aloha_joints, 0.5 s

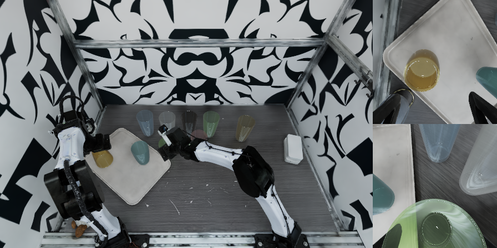R joints 50 133 103 -14 4 3, 409 154 66, 51 50 -70, 70 -72 0, 82. L joints 25 97 83 -58 9 11, 350 446 140, 30 -1 -95, 23 -97 9, 90. Camera -118 66 894, 63 -1 -78, 0 -100 0
[0.439, 1.701, 1.444, -1.020, 0.155, 0.188, 0.99, 0.876, 2.325, 1.794, -0.245, 0.069, 0.055, 0.91]

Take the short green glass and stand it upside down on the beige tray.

[0.362, 1.292, 1.004, -0.462, 0.386, -0.365, 1.00, 0.844, 2.244, 1.806, -0.293, -0.034, 0.155, 0.62]
